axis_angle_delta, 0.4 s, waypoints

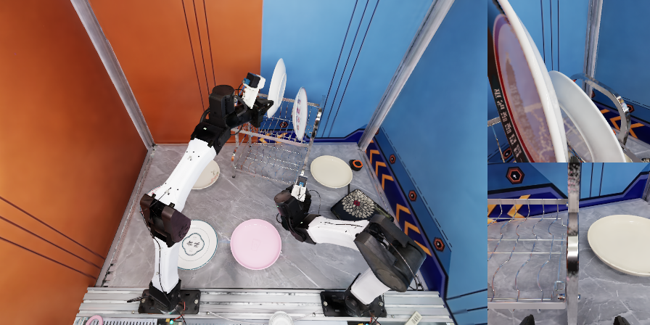R 368 -161 145, 90 -33 -28, -34 -94 1, 50. L 490 -30 463, 59 -80 -7, -81 -59 3, 4. Camera -114 35 889, 64 3 -77, 1 -100 -2

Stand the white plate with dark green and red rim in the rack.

right rotation: -0.66 0.75 0.02 0.1
left position: 1.7 -0.4 -5.1; rotation: 0.23 0.97 -0.03 3.7; gripper: 0.0
